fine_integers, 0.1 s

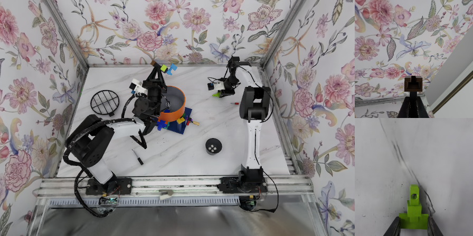R 509 -260 21, 9 26 -96, 99 11 12, 31. L 397 77 337, 91 -9 40, -35 35 87, 8. Camera -159 4 903, 50 -1 -87, -1 -100 0
50861,-26047,2096,-19899,-22653,-3895,3084,39684,7743,33739,7613,9524,10152,758

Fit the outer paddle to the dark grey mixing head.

51061,-25894,5933,-19901,-22693,-4156,0,39695,7737,33726,7610,9525,10152,0
